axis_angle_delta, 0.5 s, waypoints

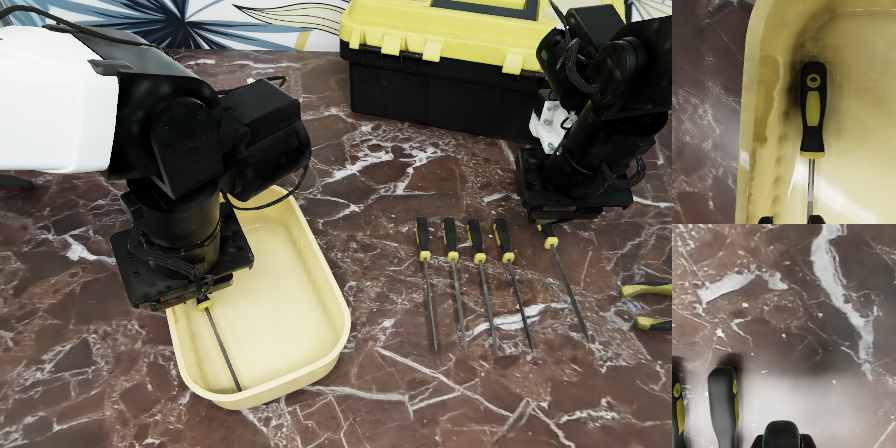R 352 -232 51, 22 -1 -97, -1 -100 1, 14. L 233 145 76, 14 23 -96, 49 -86 -13, 18. Camera -9 -10 481, 63 3 -78, 3 -100 -1

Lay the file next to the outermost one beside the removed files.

right position: 0.7 0.2 -3.3; rotation: 0.38 -0.92 0.04 1.2; gripper: 0.0
left position: 0.1 -0.8 -5.1; rotation: -0.65 -0.76 -0.04 1.3
